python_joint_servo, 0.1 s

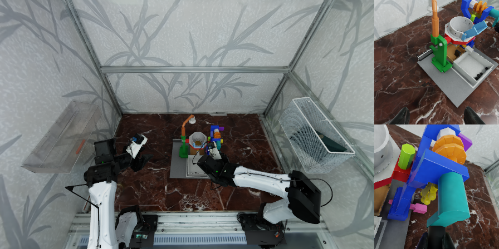R joints 57 85 51 -23 59 21, 296 -116 158, 86 -24 -45, -1 -88 47, 15. L joints 15 51 60 -57 45 38, 238 241 279, 63 -56 -54, -67 -74 -1, 54. Camera -111 61 894, 64 -1 -77, -1 -100 0
right.servo_j([0.987, 1.486, 0.898, -0.394, 1.025, 0.361])
right.gripper.move(0.015)
left.servo_j([0.258, 0.894, 1.055, -0.999, 0.778, 0.666])
left.gripper.move(0.054)

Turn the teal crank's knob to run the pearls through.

right.servo_j([0.959, 1.405, 0.894, -0.481, 1.036, 0.324])
right.gripper.move(0.000)
